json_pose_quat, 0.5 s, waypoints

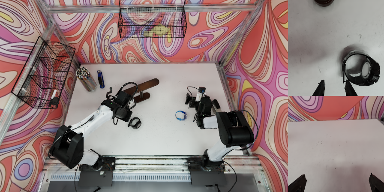R 411 -293 77, 93 0 -36, -2 -100 -4, 93. L 264 148 80, 21 -16 -96, -44 -90 5, 29. Camera -83 19 938, 49 2 -87, 0 -100 -2
{"right": {"position": [0.411, -0.293, 0.077], "rotation": [0.010, -0.825, 0.018, -0.565], "gripper": 0.093}, "left": {"position": [0.264, 0.148, 0.080], "rotation": [0.055, 0.966, -0.219, 0.122], "gripper": 0.029}}

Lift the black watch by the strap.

{"left": {"position": [0.257, 0.138, 0.074], "rotation": [0.073, 0.963, -0.254, 0.051], "gripper": 0.028}}
